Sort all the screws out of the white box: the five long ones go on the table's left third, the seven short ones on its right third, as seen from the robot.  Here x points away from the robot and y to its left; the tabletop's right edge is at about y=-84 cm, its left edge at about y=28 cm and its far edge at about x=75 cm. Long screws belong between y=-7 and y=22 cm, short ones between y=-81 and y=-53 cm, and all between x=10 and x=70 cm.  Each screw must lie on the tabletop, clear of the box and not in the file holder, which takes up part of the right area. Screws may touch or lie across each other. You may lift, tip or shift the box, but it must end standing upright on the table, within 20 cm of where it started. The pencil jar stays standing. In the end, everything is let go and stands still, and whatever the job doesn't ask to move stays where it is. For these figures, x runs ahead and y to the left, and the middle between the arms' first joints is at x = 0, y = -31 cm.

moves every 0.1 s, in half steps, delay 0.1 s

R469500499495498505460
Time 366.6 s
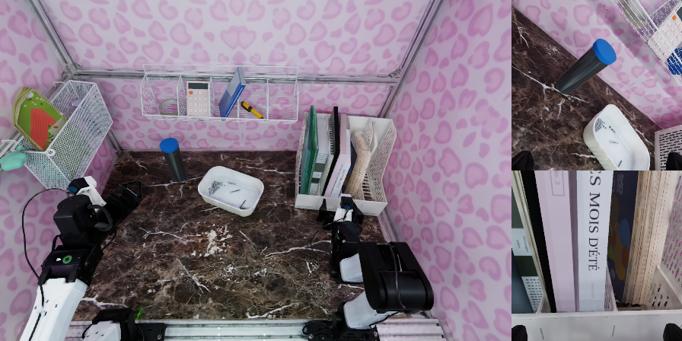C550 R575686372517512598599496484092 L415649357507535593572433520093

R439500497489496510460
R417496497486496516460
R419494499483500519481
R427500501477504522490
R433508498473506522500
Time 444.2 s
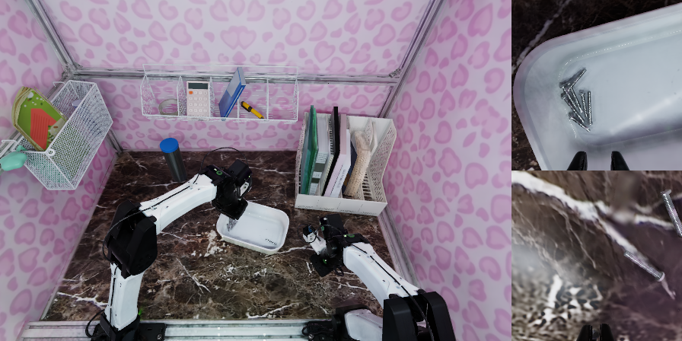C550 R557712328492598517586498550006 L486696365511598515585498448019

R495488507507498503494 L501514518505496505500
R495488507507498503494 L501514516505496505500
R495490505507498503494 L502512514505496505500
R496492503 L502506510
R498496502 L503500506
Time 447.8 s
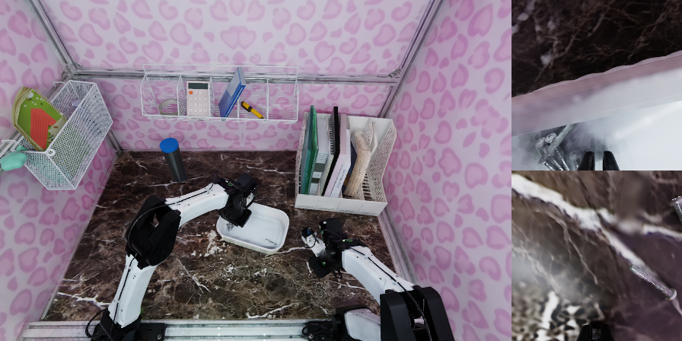C550 R557716329491598520586498551006 L487716369506599514585502448009

L493510491
L493510491
L493510491
L491510491
L491510491
R500500498500500500514 L493508491494500503492
R500500498498500500513 L493510491494500503492
R500500498500500500510 L494508491
L497502496
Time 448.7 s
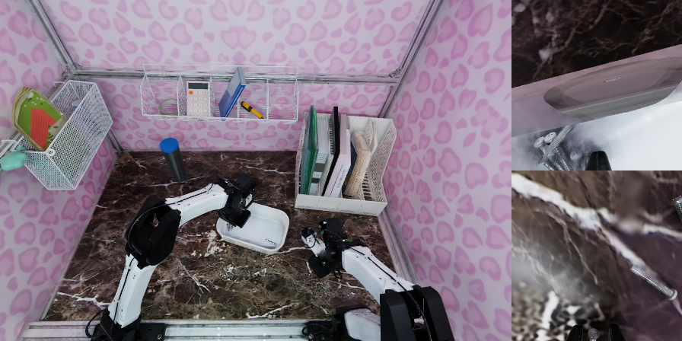C550 R557717329491598520586498551018 L486717368506599513585502448000

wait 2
R500460500 L499462496
R500422500 L499420496
R501384504 L500384498
R499368506 L505352507
R501412492 L505378507508498497500
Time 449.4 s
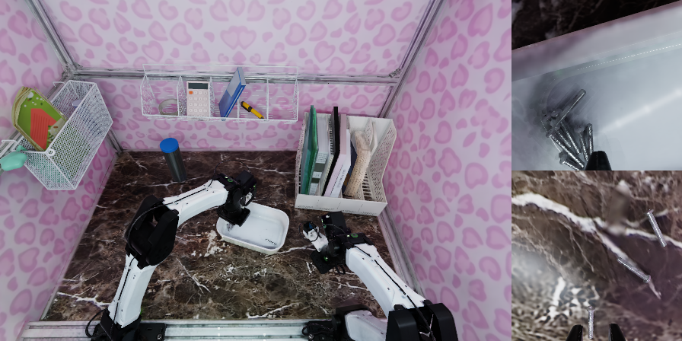C550 R556702332490597524586496551018 L486709368504599509585502448000

R503460479489502498500 L500412500508498497500
R504492475488500498500 L495442495
R502494486492500499500 L500450502508498497500
R502492498 L503450508509498494500
R500490502 L506450509511498494500
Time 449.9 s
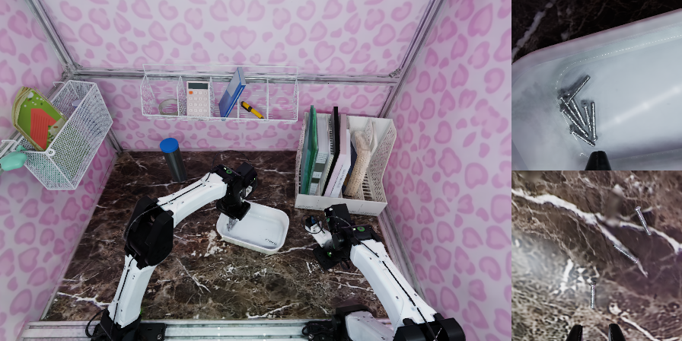C550 R557698328491598519586498551018 L485703367502600508585502448000

R499490506 L508452513511498492500
R499490508 L510460513509500493500
R499494506 L506478509505498495500
R500498502
L500508498
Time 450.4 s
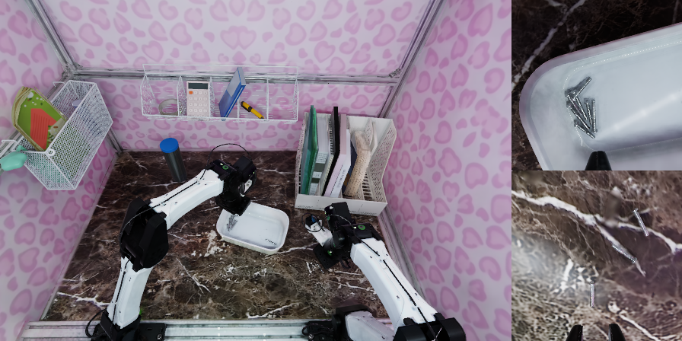C550 R557697329491598519586498551018 L486697368506599512585501448000

L500508498
L500508498
L500508500
L500508500
L500508500
L500508500
L500508500
L500508500
L501532508508504499514
L504558515515508496509
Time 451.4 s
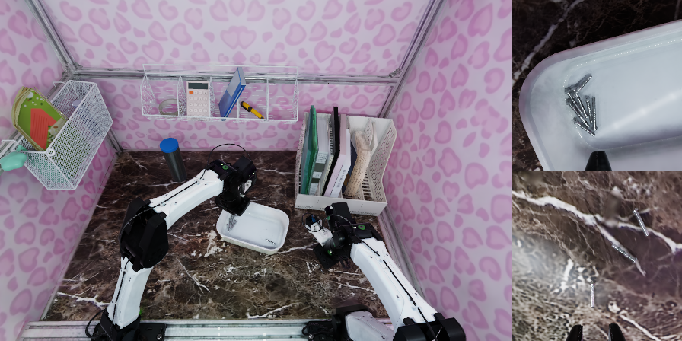C550 R557697329491598519586498551018 L486698368506599512586501448003

L502552514514508496506
L507534521515508496500
L515516530519506493500
L509528521515504496500
L502524512510504498500
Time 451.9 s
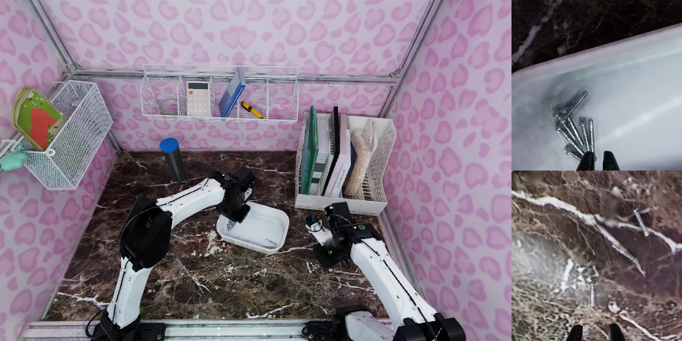C550 R557697329491598519586498551018 L486710368508599514585501447009

L500520512508504499500
L502520512508504499500
L499526508506504501500
L497528505504504501500
L497522505504504501500
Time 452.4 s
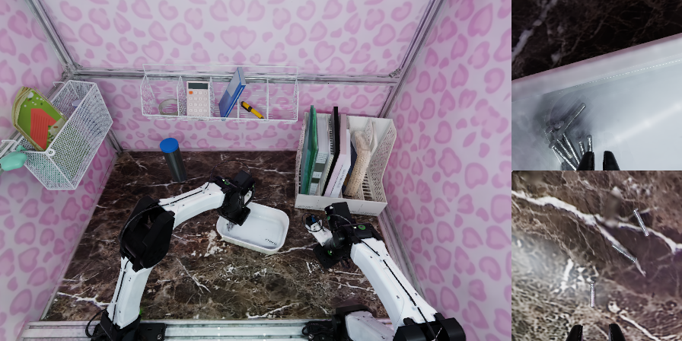C550 R557697329491598519586498551018 L487713369509598517585501447009

L497524505503504504500
L496526503503504504500
L496530503503504504500
L494532501501504504500
L494528501501504506500
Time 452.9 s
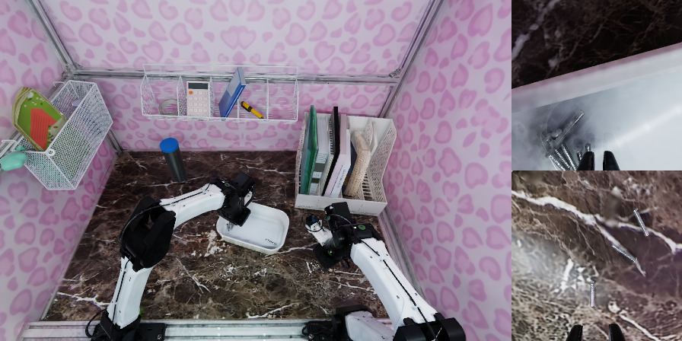C550 R557697329491598519586498551018 L487715369510598518585501447009

L494524501501504506500
L494520501501504504500
L492518501
L494518501501504504500
L494518499501504504500
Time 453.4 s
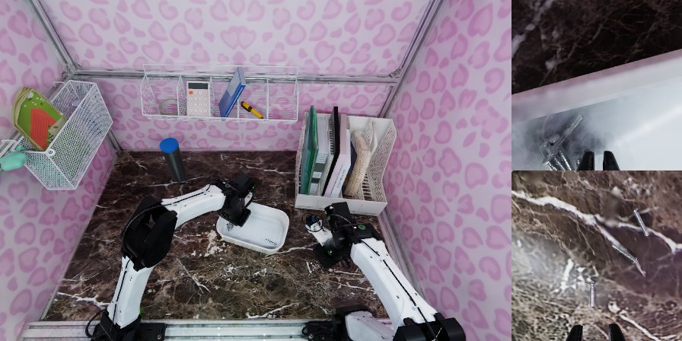C550 R557697329491598519586498551018 L488715370510598518585501447009

L494516499
L494512499
L494510499
L493510497
L493508497
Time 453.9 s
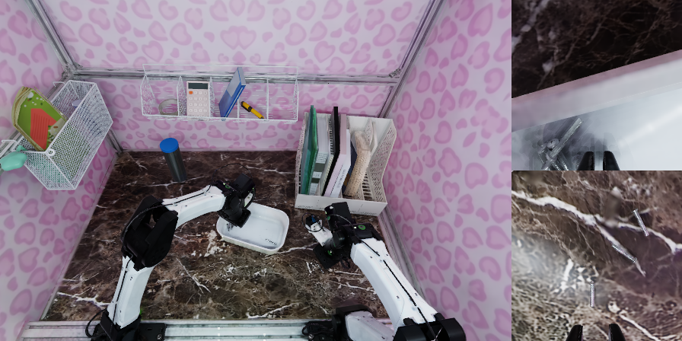C550 R557697329491598519586498551018 L488716370510598518584502445009

L493508497
L493508497
L493508497
L493508497
L493508497
L493508497
L489498498
L488486498
L488486498
L488486498
L488486498
L488486498
L490486500
L490486500
L494488499
L500488500
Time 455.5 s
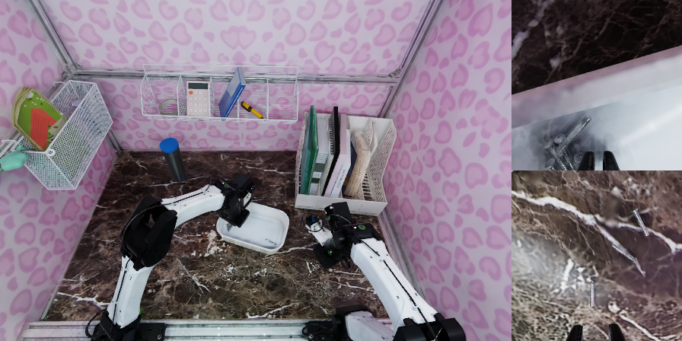C550 R557697329491598519586498551018 L485716370508598517584503446009

L506488501
L509488503
L511488504
L511490504
L511490504
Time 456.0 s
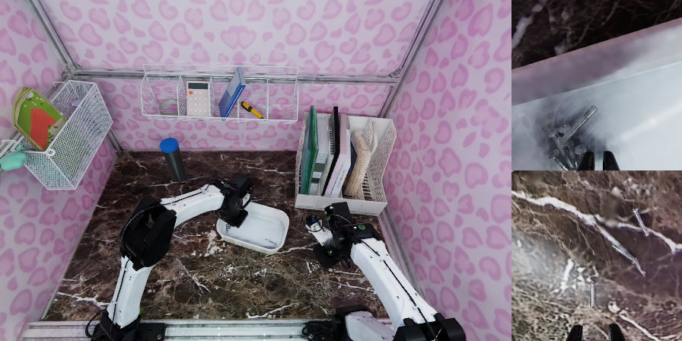C550 R557697329491598519586498551018 L484716369507598516584503446009

L511490504
L509494505
L509498505
L507500503
L504500501
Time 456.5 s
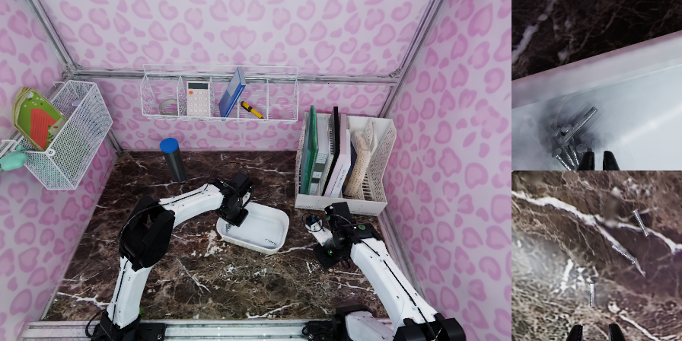C550 R557697329491598519586498551018 L485715370508598518584503446009

hold
hold
hold
hold
L500466500500500500511
L500432500500500502511
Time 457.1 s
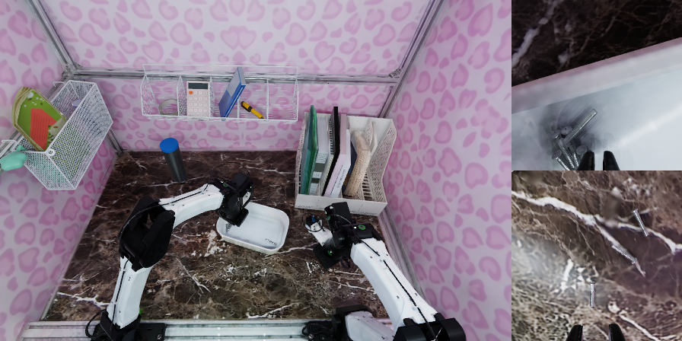C550 R557697329491598519586498551018 L485714370508598518584503446013

L498400488500500500506
L492386473
L488422465
L489464471495500505500
L493500479491500507500
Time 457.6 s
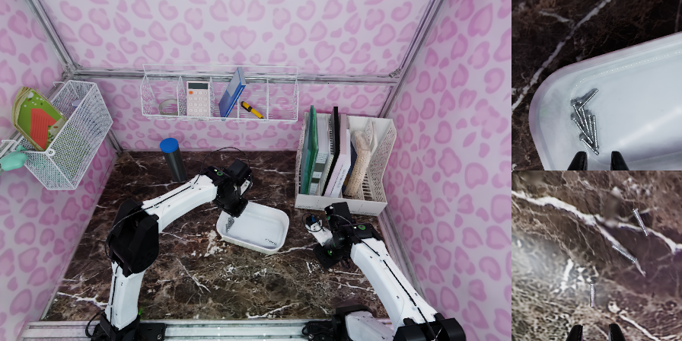C550 R557697329491598519586498551018 L486696369511597522584503445019

L493514483491498507500
L496512488493498505500
L498514490495498505500
L501512494
L501512496
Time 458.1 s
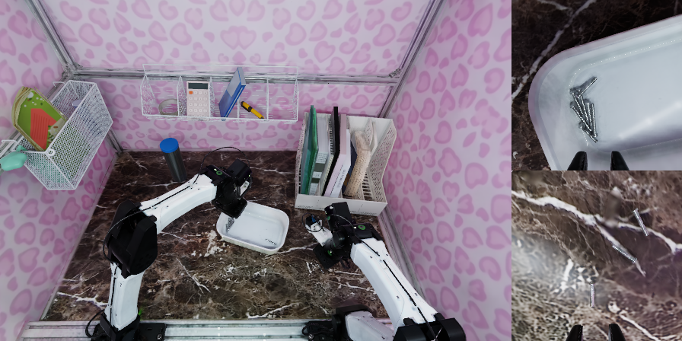C550 R557697329491598519586498551018 L485696367509598519584503446019

L500512500
L498512500
L498510500
L498504502
hold
